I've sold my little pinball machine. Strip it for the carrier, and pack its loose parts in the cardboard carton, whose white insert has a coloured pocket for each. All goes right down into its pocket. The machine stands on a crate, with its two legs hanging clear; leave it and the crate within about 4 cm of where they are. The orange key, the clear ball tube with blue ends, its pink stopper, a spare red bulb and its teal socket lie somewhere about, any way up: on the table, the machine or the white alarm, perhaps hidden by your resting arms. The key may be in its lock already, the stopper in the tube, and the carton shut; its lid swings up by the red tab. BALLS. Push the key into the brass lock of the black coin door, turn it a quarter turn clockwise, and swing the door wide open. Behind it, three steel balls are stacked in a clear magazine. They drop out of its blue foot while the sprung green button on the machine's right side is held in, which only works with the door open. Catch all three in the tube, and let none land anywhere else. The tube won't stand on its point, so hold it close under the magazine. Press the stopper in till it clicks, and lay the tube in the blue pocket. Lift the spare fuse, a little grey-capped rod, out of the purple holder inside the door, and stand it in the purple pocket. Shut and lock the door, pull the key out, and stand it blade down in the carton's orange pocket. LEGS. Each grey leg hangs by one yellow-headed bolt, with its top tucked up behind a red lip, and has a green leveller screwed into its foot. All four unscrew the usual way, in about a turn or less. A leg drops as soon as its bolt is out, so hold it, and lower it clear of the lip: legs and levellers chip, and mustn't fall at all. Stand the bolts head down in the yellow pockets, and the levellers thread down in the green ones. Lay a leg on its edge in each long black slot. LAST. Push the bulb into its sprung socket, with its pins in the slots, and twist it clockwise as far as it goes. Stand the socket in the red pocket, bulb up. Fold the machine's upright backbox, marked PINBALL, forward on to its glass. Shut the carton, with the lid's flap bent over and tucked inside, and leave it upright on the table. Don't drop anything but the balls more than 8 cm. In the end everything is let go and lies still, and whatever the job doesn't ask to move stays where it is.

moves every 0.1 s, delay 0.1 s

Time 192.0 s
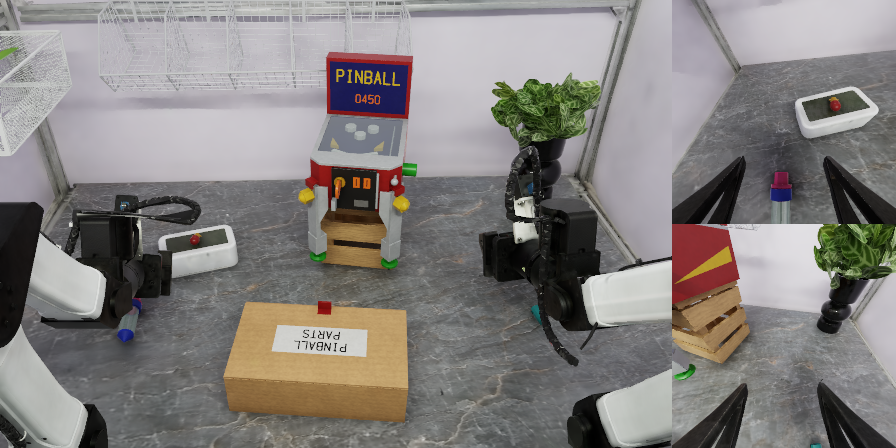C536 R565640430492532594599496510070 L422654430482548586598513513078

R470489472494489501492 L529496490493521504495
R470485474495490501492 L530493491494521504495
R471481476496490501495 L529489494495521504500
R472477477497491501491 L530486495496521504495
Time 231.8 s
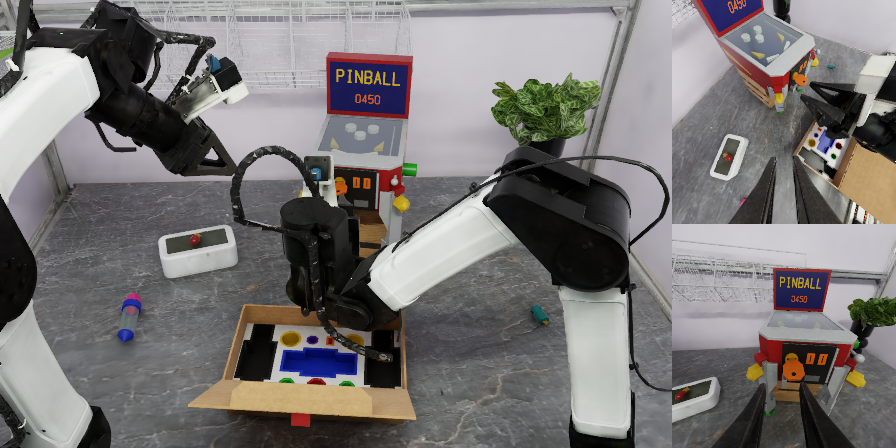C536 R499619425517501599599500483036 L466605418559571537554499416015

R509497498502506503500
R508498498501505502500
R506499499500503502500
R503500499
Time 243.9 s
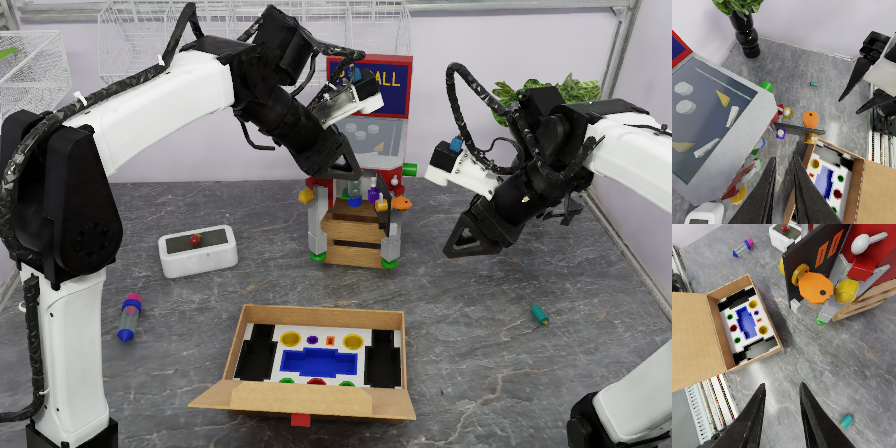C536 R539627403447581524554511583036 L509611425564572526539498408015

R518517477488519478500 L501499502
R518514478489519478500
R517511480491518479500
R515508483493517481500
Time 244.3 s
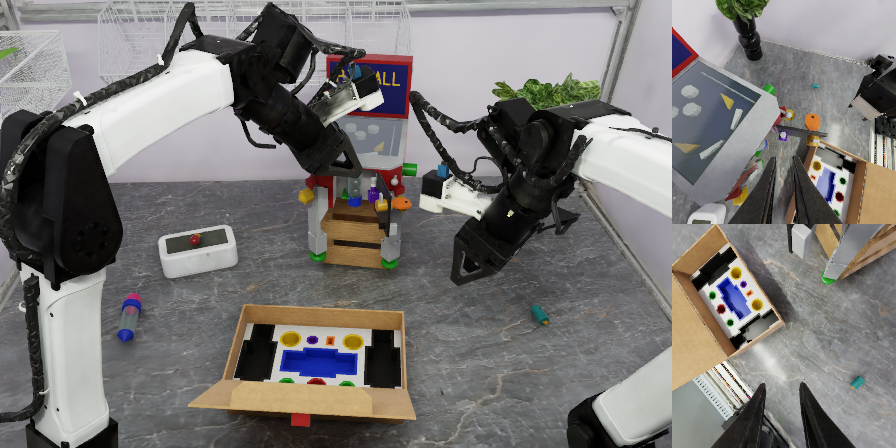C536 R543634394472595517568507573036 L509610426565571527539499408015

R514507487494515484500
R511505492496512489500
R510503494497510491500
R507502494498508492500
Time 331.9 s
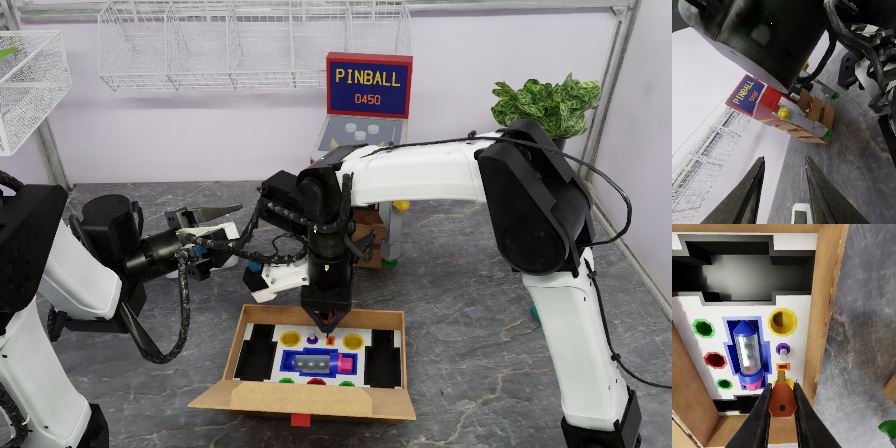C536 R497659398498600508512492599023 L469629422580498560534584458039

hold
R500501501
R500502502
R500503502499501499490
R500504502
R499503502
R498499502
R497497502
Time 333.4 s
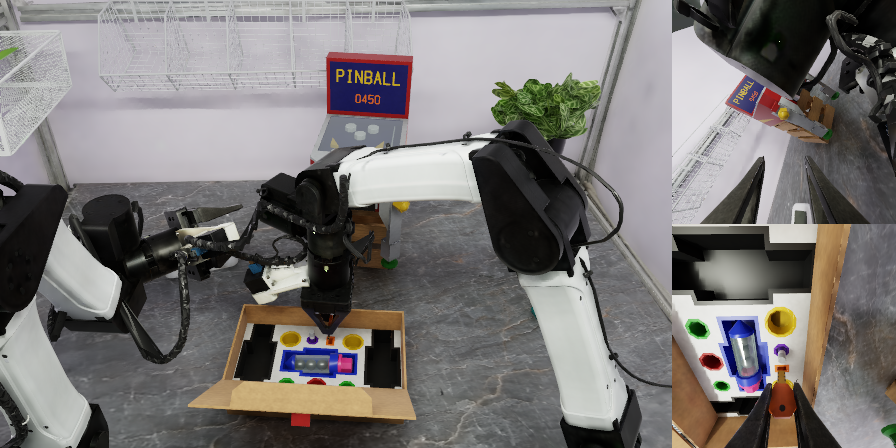C536 R497660399499600507513493599023 L469629422580498560534584458039

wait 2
R502502500
R503504500499500499490
R504506500
R504508499499500498490
R504509498498500497490
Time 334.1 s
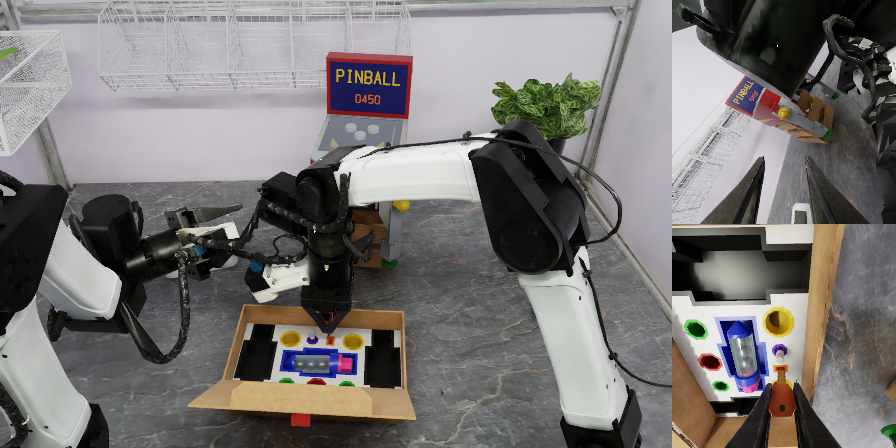C536 R497660399499600507513493599023 L469629422580498560534584458039

R504511498498500497490
R503512498
R502511499
R502509499
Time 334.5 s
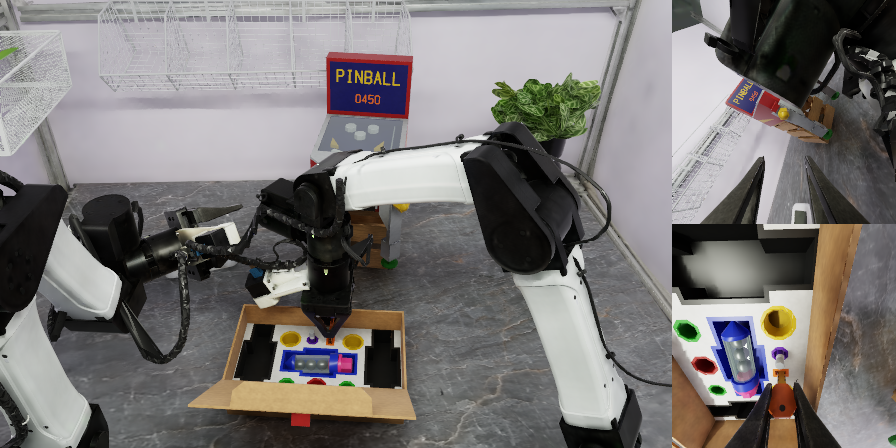C536 R498663399501600505513494599023 L469629422580498560534584458039

R501510498
R500512497501499500490
R499513497
R499511497
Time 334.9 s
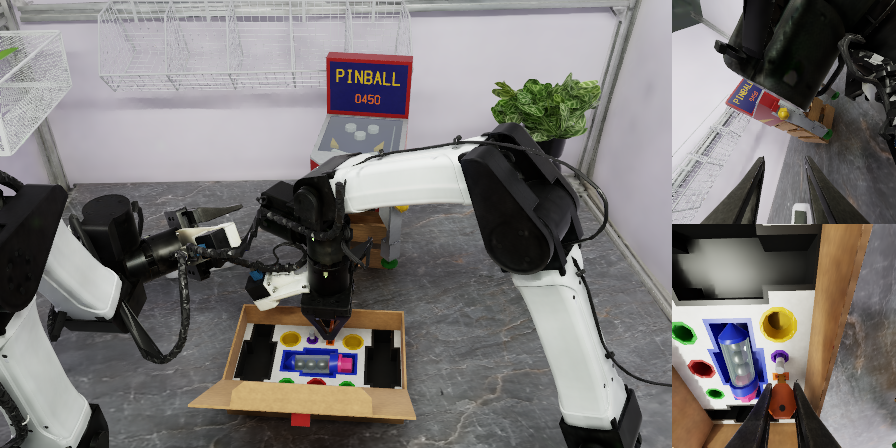C536 R498664399501600506513494599023 L469629422580498560534584458039

R500508498
R501506499
R501506498
R500506498
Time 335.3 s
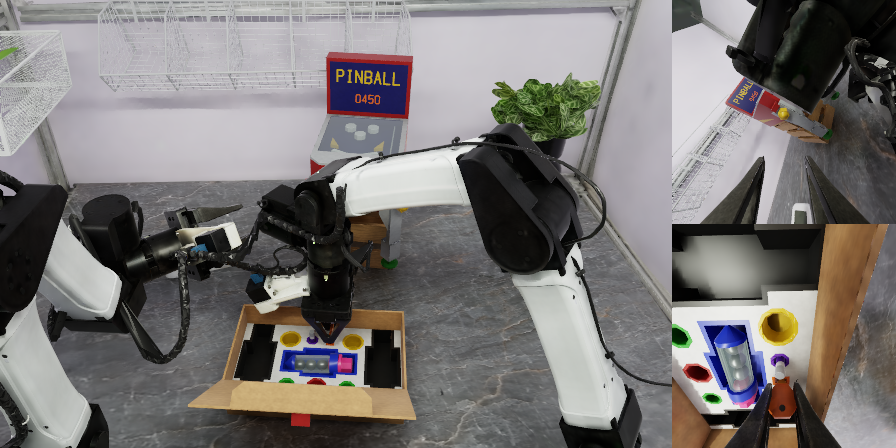C536 R498665399500600506513494599023 L469629422580498560534584458039

R500505498
R501504499
R501503499
R501502499
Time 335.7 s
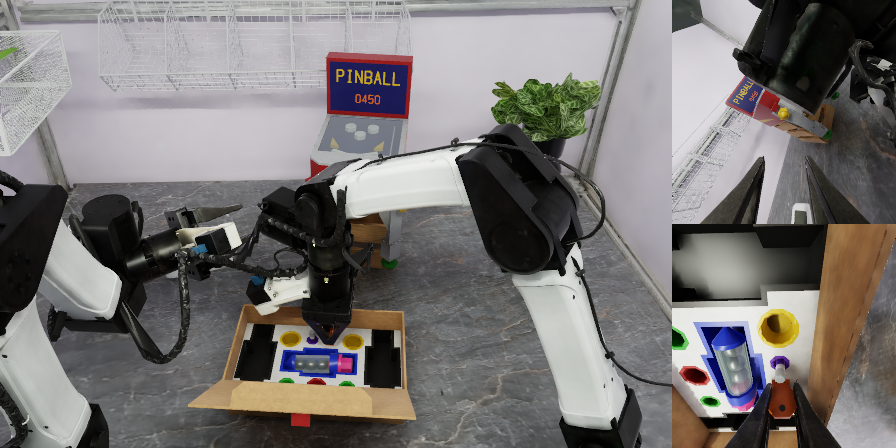C536 R498666399500600506513494599023 L469629422580498560534584458039

R501502499
R501502499
R501502499
R501502499500500500514
R501502499500500500506
hold
R499497502
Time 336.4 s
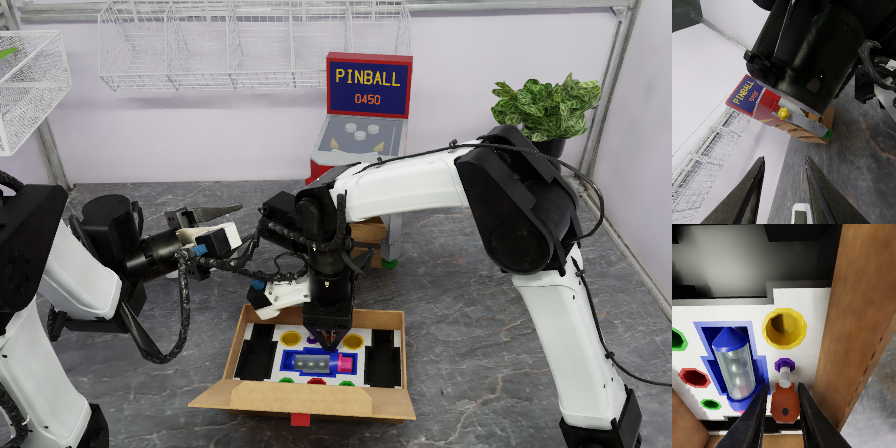C536 R498667398501600505513495599029 L469629422580498560534584458039

R499497502
R500497501
R500497501
R500478501
R500460500
R501447504502502503500
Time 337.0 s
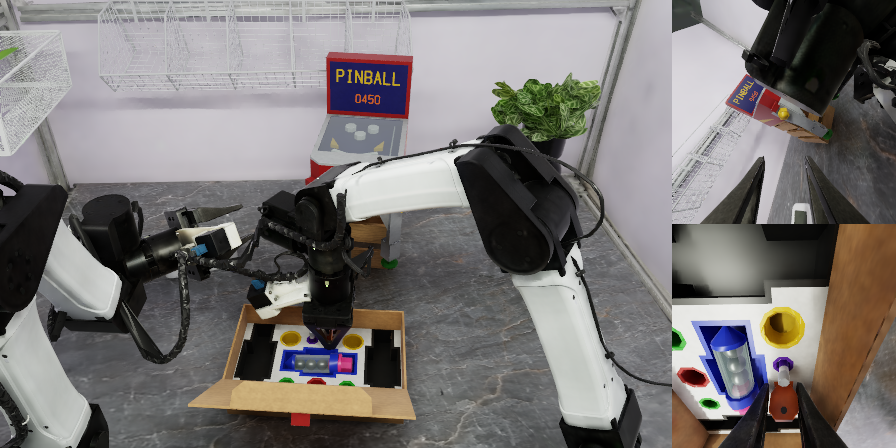C536 R497664399501600506513494599029 L469629422580498560534584458039

R504444505503504506500
R509457507506507510500
R508469510509509516500
R506480514511511520500
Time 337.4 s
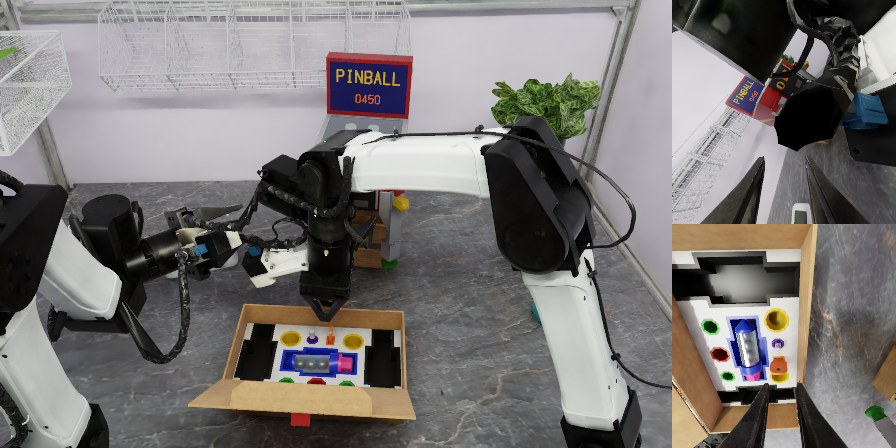C536 R498652401493599511517490598029 L469629422580498560534584458039

R500487517512512522500
R492488521513512525500
R488486523514512527500
R487483524515512529500
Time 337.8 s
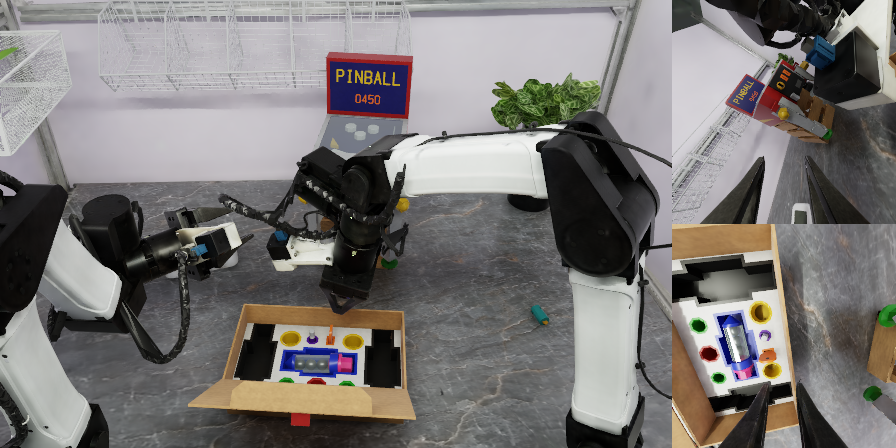C536 R502652403482596521528485595029 L469629422580498560534584458039

R486480525516512530500
R485478526517511530500
R485477526517511530500
R486475527517511531500
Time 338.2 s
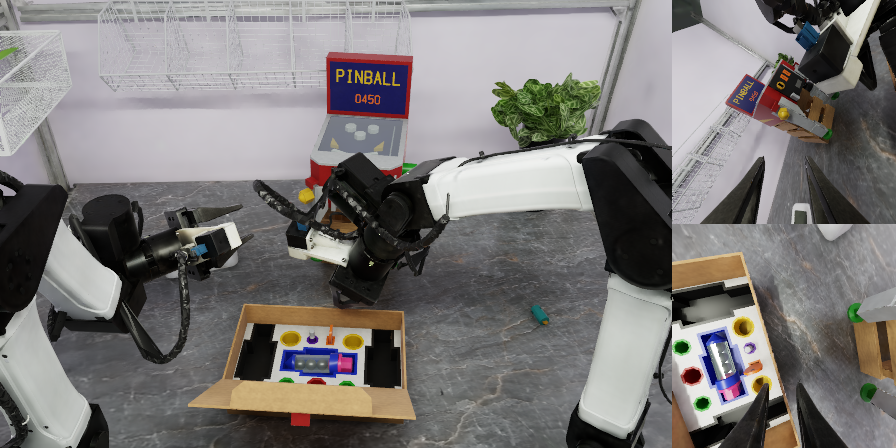C536 R502652407466588535541481589029 L469629422580498560534584458039

R487474527517512531500
R487471528518512532504
R487469528519512532500
R488467528519512532500
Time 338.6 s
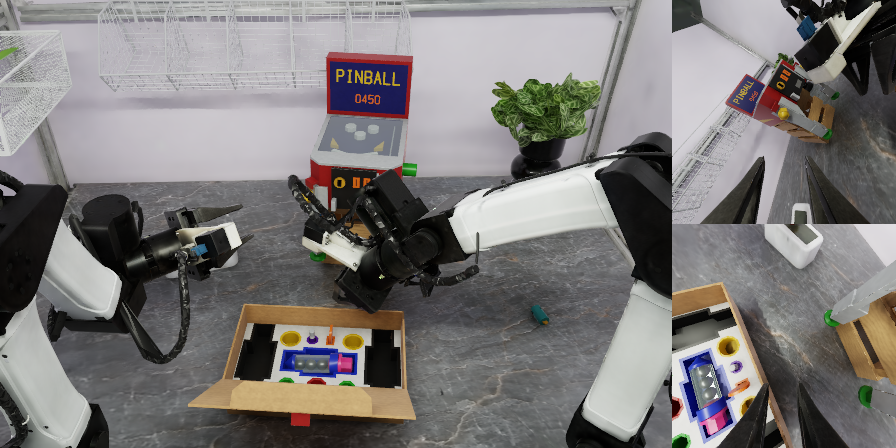C536 R502653411454574548555481581031 L469629422580498560534584458039

R490464529520512532500
R492462530520513532500
R494461530521513532500
R493462528521513532500
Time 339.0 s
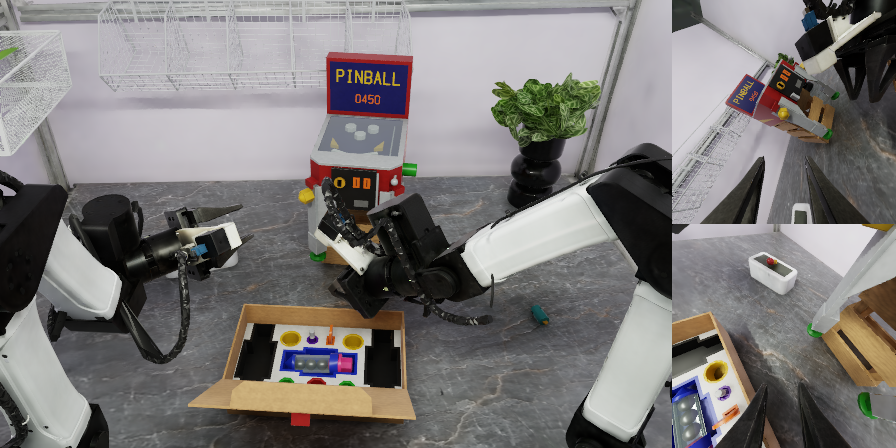C536 R501652416445556562566485573032 L469629422580498560534584458039

R494467525520513531500
R496469523519513531500
R498465522520513532500
R497463523518511528500
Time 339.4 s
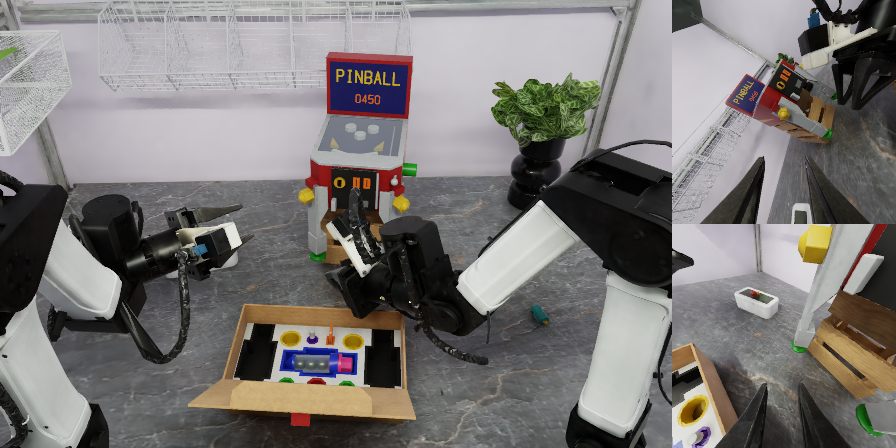C536 R500651423443533576578492562032 L469629422580498560534584458039

R496463522515508523500
R496464519513506519500
R496467518511505516500
R495471516509504513500
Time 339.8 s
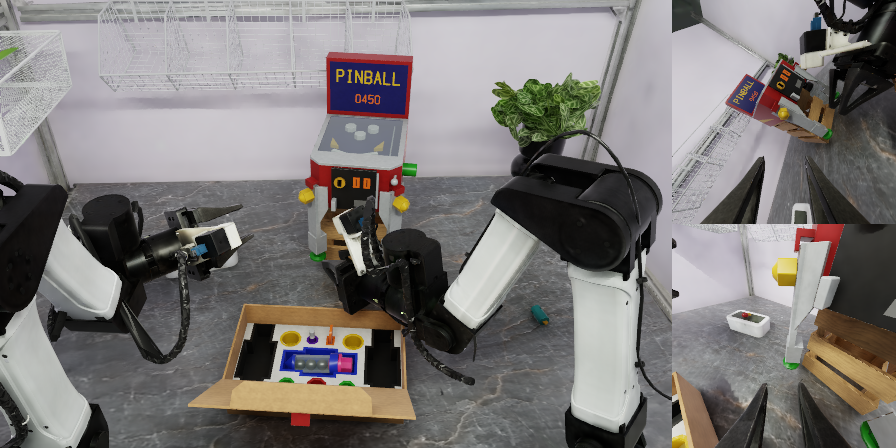C536 R498648427444519581582497557032 L469629422580498560534584458039

R496474516508504512500
R498477516507504511500
R499480516507504510500
R500482512506503509500
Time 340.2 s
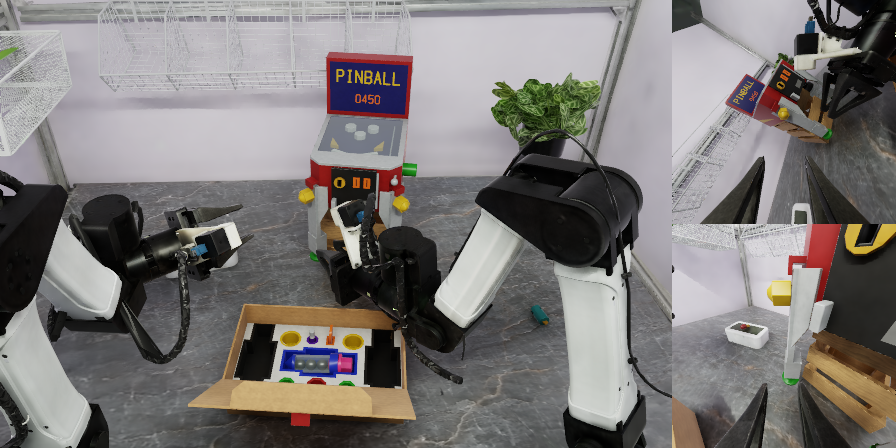C536 R497646430445513582583500555032 L469629422580498560534584458039

R501482509505503508500
R501482507505502507500
R502482507505502507500
R501482507505502506500
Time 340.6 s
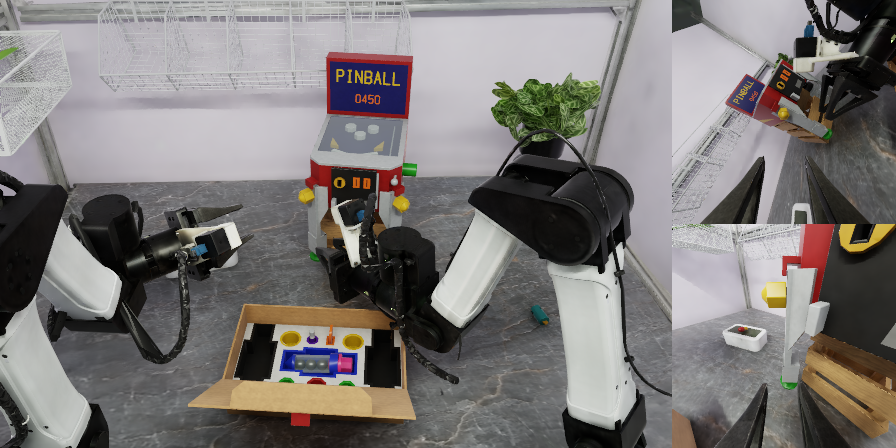C536 R497646431445512583584500555032 L469629422580498560534584458039

R501483506504502506500
R501486505504502505500
R501491503502501504500
R501495502
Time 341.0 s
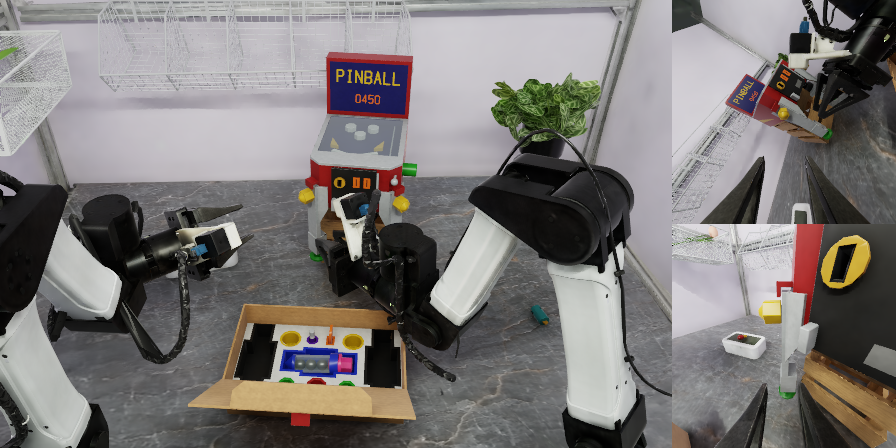C536 R497642432446507584584502554032 L469629422580498560534584458039

hold
hold
hold
hold
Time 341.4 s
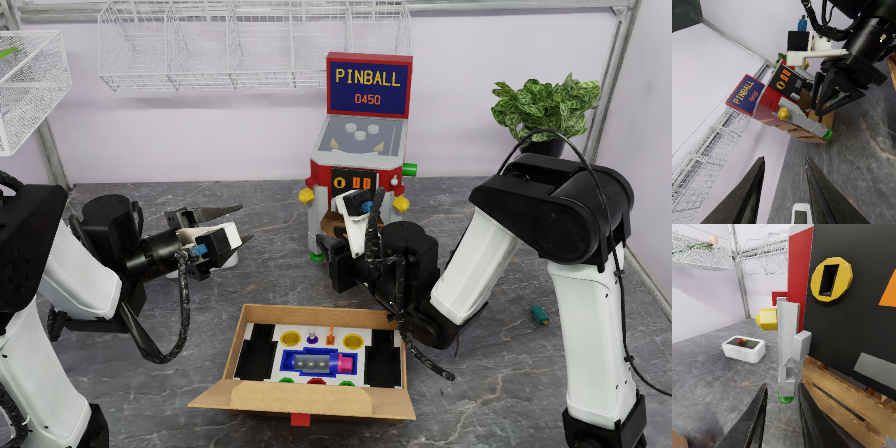C536 R497641433446505584584504553032 L469629422580498560534584458039

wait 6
L508500503506500505500
L516499507513500510500
L521499512519500514500
L523500514521500516500
L521502516522499517500
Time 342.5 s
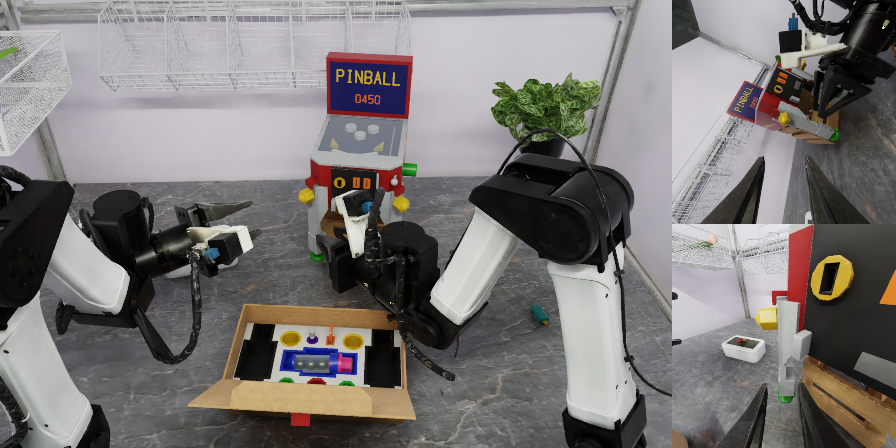C536 R497641433446506584584504553032 L473628424581497559526591468039

L520501516523498518500
L520501515519498514500
L518501513514498511500
L516502511509499507500
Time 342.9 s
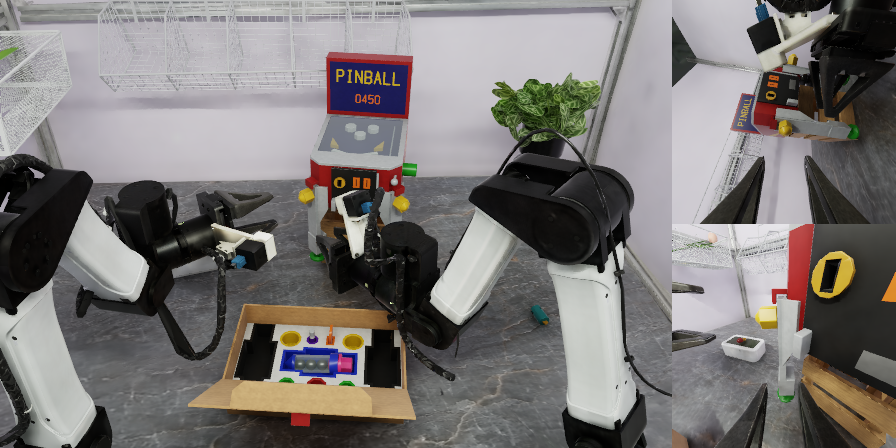C536 R497641433447506584584503553032 L479628430581497558511599489039

L513501509506499505500
L512501508504499504500
L511501506503499504500
L511502506503500503500
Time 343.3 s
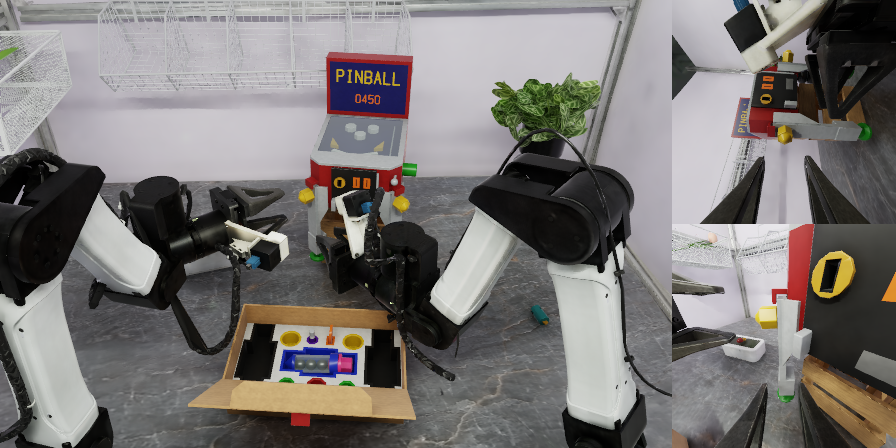C536 R497641433447506584584503553032 L482628432581497559507600495039

L511503506502500503500
L510503506502500503500
L508501503
L506501501
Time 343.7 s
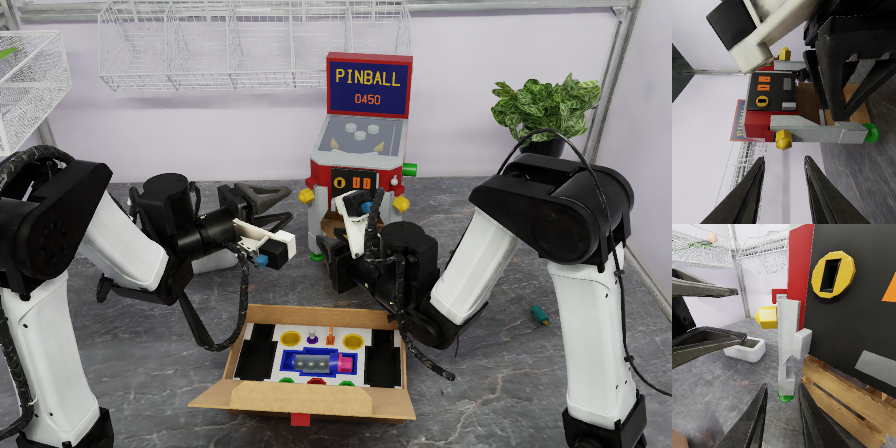C536 R497641433447506584584503553032 L484628434580498559504600498039

L505502500
L505503499
L505502499
L505502499
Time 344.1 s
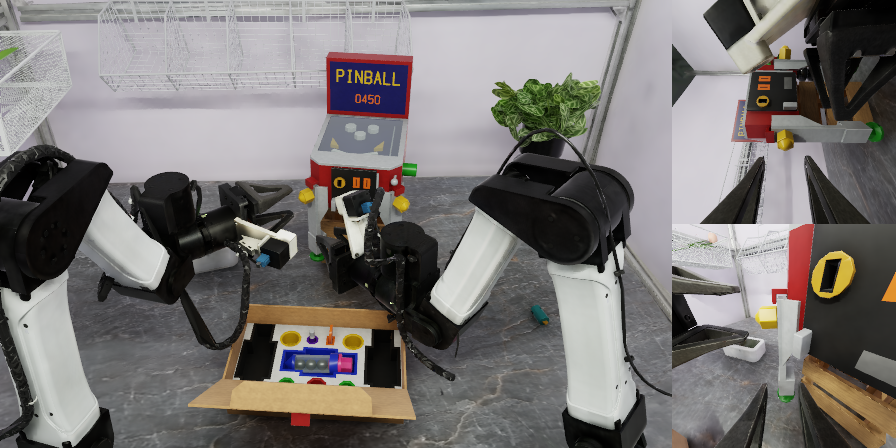C536 R497641433447506584584503553032 L484628434580498560504600499039

L504502500
L502501500
hold
hold
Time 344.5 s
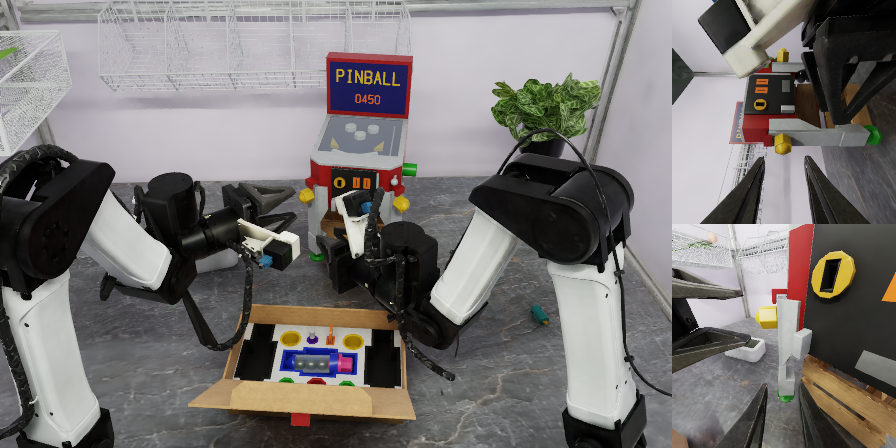C536 R497641433447506584584503553032 L485629434581499559503600498039

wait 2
R499500503 L502499502499500498500
R497500505 L504499504
R497501505 L504499505498500497500
R497504507 L504497505499500497500
R498507507 L504496505499500497500
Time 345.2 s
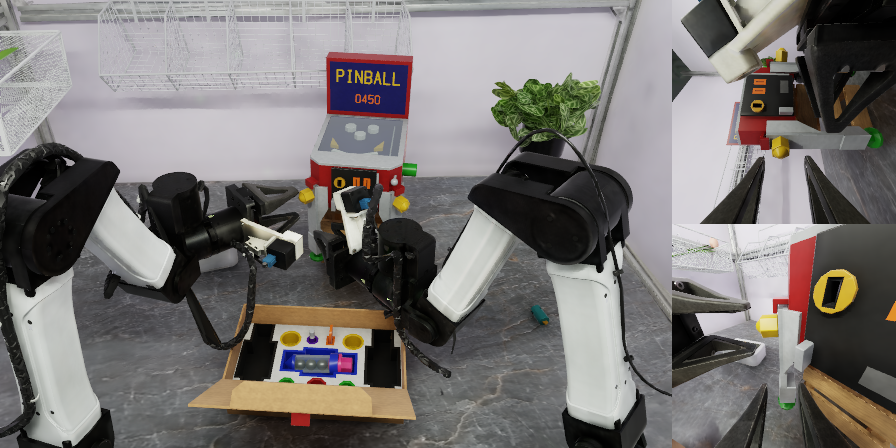C536 R496640434446504584584504553032 L487629435581499559504600497039

R498506507 L504496504499500497500
R498506507 L505496505
R497506508 L505497505
R498506507 L505497504
